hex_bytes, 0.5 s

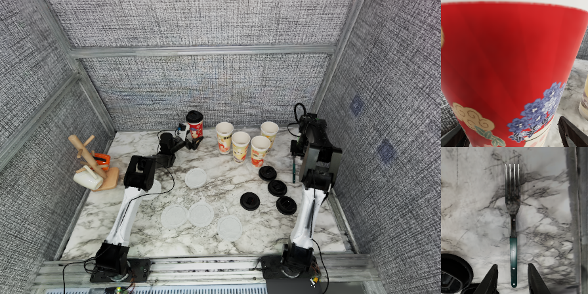R 361 798 635, 3 99 14, 97 1 -24, 32. L -150 814 824, 75 -2 66, 66 1 -75, 92. Camera 874, -1 75 66, 100 2 0

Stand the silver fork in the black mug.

7FD80280D806804812AB8806806803800800800011
